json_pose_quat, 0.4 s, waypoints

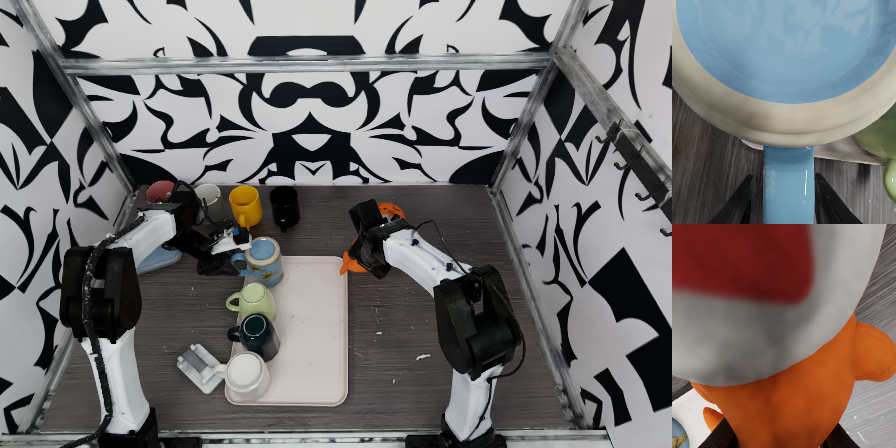R 411 -150 84, 41 4 -91, -53 -81 -27, 52. L 416 188 59, 5 -56 -83, -99 -10 1, 44. Camera -118 -64 897, 62 -1 -78, -1 -100 0
{"right": {"position": [0.411, -0.150, 0.084], "rotation": [0.081, -0.931, 0.299, -0.191], "gripper": 0.052}, "left": {"position": [0.416, 0.188, 0.059], "rotation": [0.202, 0.710, -0.640, 0.215], "gripper": 0.044}}

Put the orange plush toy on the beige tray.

{"right": {"position": [0.285, -0.039, 0.091], "rotation": [0.142, -0.970, 0.084, -0.181], "gripper": 0.011}, "left": {"rotation": [0.202, 0.710, -0.639, 0.215]}}
